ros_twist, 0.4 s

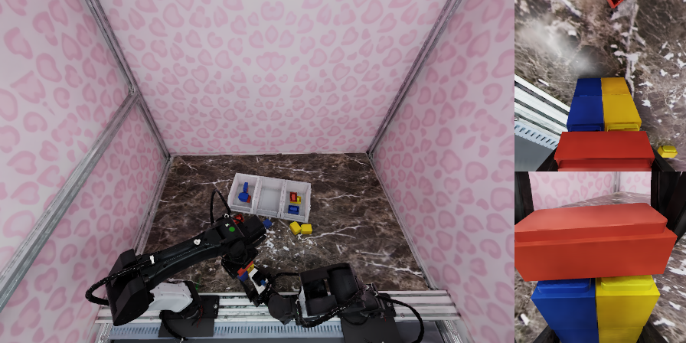R 94 99 29, 69 69 -21, 71 -71 -1, 63. L 108 115 106, -7 -11 -99, 70 -71 3, 63. Camera -116 58 889, 64 1 -77, -1 -100 -1

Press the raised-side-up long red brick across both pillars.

right_twist: {linear: {x: 0.000, y: 0.000, z: 0.000}, angular: {x: 0.00, y: 0.00, z: 0.00}}
right_gripper: {position: 0.058}
left_twist: {linear: {x: -0.005, y: -0.005, z: -0.005}, angular: {x: 0.00, y: 0.00, z: 0.00}}
left_gripper: {position: 0.022}
